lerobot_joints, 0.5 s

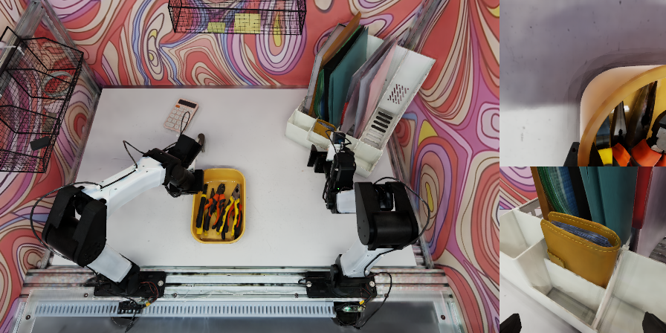R joints 1 98 26 51 1 4, 416 -299 76, 94 -1 -34, -2 -100 -5, 91. L joints -29 94 60 -44 5 -30, 280 129 53, 16 -19 -97, 0 -98 19, 5. Camera -110 -45 933, 47 0 -88, 0 -100 0
{"right_j1.pos": 1.1, "right_j2.pos": 97.8, "right_j3.pos": 26.1, "right_j4.pos": 51.3, "right_j5.pos": 1.0, "right_j6.pos": 3.7, "right_grip.pos": 100, "left_j1.pos": -29.4, "left_j2.pos": 93.6, "left_j3.pos": 60.2, "left_j4.pos": -43.6, "left_j5.pos": 4.5, "left_j6.pos": -29.9, "left_grip.pos": 5}

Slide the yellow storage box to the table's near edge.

{"right_j1.pos": 1.1, "right_j2.pos": 97.8, "right_j3.pos": 26.1, "right_j4.pos": 51.3, "right_j5.pos": 1.0, "right_j6.pos": 3.7, "right_grip.pos": 100, "left_j1.pos": -27.5, "left_j2.pos": 89.3, "left_j3.pos": 56.5, "left_j4.pos": -44.3, "left_j5.pos": 5.5, "left_j6.pos": -27.2, "left_grip.pos": 0}
